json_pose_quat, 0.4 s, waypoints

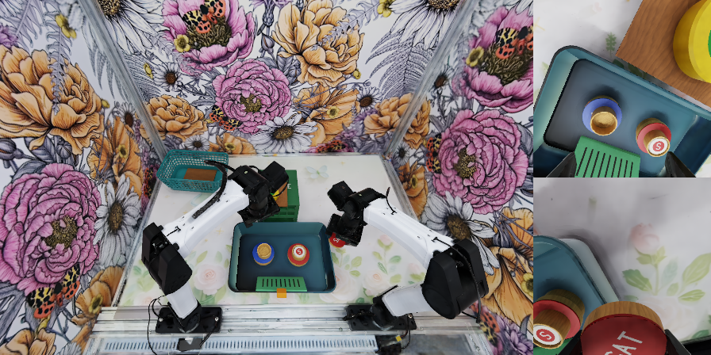R 224 -193 120, 4 6 -100, -43 -90 -7, 57. L 262 73 212, 21 -4 -98, 42 -90 12, 67. Camera -133 47 886, 64 1 -77, -1 -100 -2
{"right": {"position": [0.224, -0.193, 0.120], "rotation": [0.033, -0.975, 0.221, -0.012], "gripper": 0.057}, "left": {"position": [0.262, 0.073, 0.212], "rotation": [0.040, 0.969, 0.222, 0.098], "gripper": 0.067}}

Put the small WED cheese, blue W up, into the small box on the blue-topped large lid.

{"right": {"position": [0.183, -0.068, 0.127], "rotation": [0.056, -0.964, 0.259, -0.027], "gripper": 0.046}, "left": {"position": [0.380, 0.060, 0.248], "rotation": [0.009, 0.970, 0.017, 0.244]}}
